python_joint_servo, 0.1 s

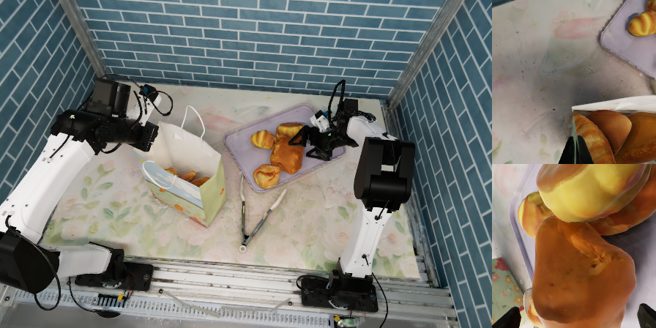R joints -1 120 87 -45 -43 3, 433 -199 74, 16 68 -72, 5 -73 -68, 91. L joints -11 72 73 -53 7 8, 317 221 248, 57 -23 -79, -38 -93 0, 4. Camera -154 -47 884, 53 2 -85, 8 -100 2
right.servo_j([-0.020, 2.099, 1.526, -0.792, -0.749, 0.061])
right.gripper.move(0.091)
left.servo_j([-0.188, 1.250, 1.267, -0.923, 0.123, 0.148])
left.gripper.move(0.004)

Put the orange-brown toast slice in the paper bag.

right.servo_j([0.003, 2.130, 1.534, -0.769, -0.721, 0.074])
left.gripper.move(0.000)
